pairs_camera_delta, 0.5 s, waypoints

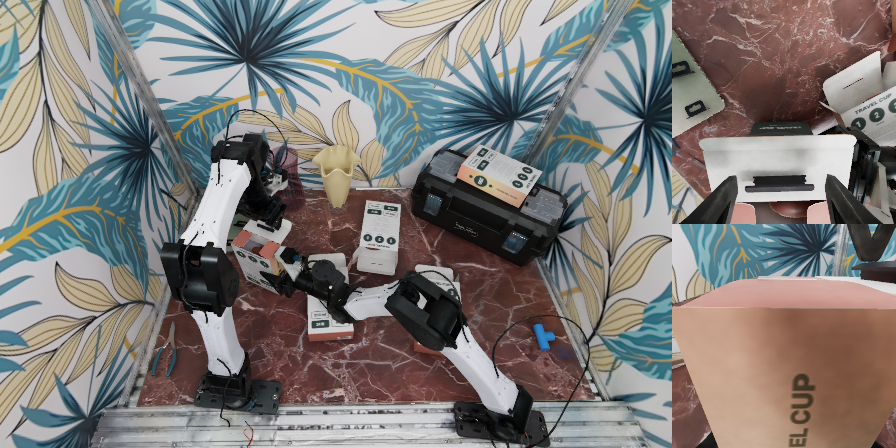R -177 113 891, -89 -33 30, 45 -70 56, 56. L -179 -7 848, 8 52 85, 90 34 -29, 62. Camera 883, 0 -61 -79

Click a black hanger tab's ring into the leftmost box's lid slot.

R: position x=+0 y=+0 z=+0 rotation rx=+0.3 ry=-0.4 rz=+0.2 grip=-2 | L: position x=-3 y=-2 z=-5 rotation rx=-0.1 ry=-0.9 rz=-0.2 grip=-1
